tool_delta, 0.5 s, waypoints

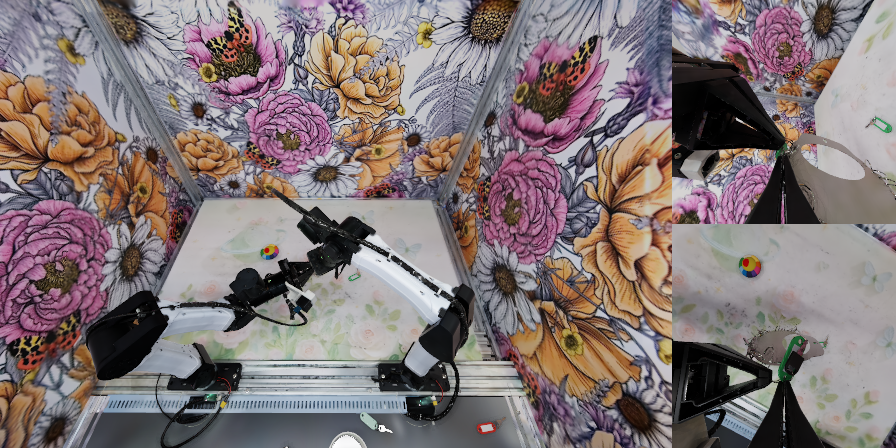R -35 629 395, -20 91 37, 87 -1 50, 2. L -66 645 393, 87 -9 49, 14 99 -8, 2. Camera 875, 0 76 65, 100 0 0

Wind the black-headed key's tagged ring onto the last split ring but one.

R499501503499500501498 L497499500501499500498
